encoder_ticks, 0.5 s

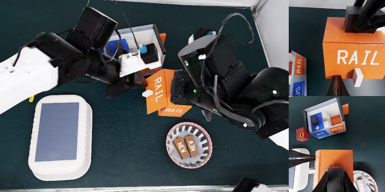R joints 42 69 71 -57 16 41, 255 -135 247, 58 17 -80, 0 -98 -20, 22. L joints -39 100 80 -32 37 36, 285 -54 195, 0 -78 -63, -100 -2 2, 0. Camera 1 2 714, 43 -10 -90, -5 -99 9
2525,2832,2855,1396,2226,2511,22,1602,3184,2960,1687,2471,2459,0

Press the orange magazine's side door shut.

2525,2832,2855,1396,2225,2511,0,1582,3190,2937,1772,2487,2436,0
